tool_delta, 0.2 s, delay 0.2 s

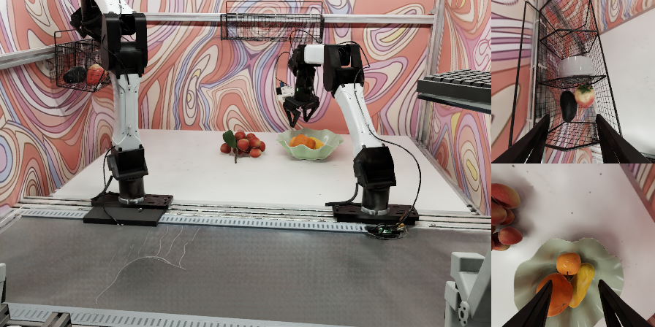R 181 391 1558, -7 96 28, 78 -12 62, 64. L -442 110 1408, -26 69 68, 85 50 -18, 64. Camera 503, 0 33 94, 100 0 0

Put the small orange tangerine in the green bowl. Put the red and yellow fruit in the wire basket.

R506502457498505500501 L493509472498501502501
